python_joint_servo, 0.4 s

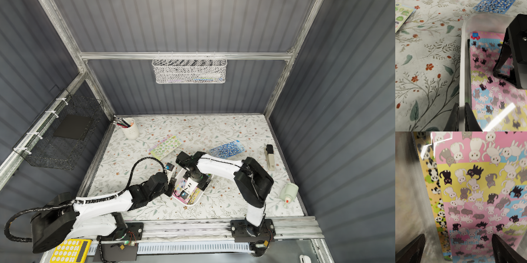R joints 52 104 71 -55 3 -92, 206 -51 48, 5 0 -100, 58 81 2, 83. L joints -55 70 24 4 -13 -19, 215 68 66, 60 -46 -65, -53 -84 10, 6. Camera -126 -47 876, 64 -1 -77, -2 -100 0
right.servo_j([0.910, 1.808, 1.238, -0.968, 0.051, -1.610])
right.gripper.move(0.083)
left.servo_j([-0.956, 1.215, 0.411, 0.075, -0.232, -0.333])
left.gripper.move(0.006)

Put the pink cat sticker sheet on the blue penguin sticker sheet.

right.servo_j([0.908, 1.812, 1.236, -0.960, 0.049, -1.601])
right.gripper.move(0.084)
left.servo_j([-0.956, 1.215, 0.410, 0.075, -0.233, -0.335])
left.gripper.move(0.000)
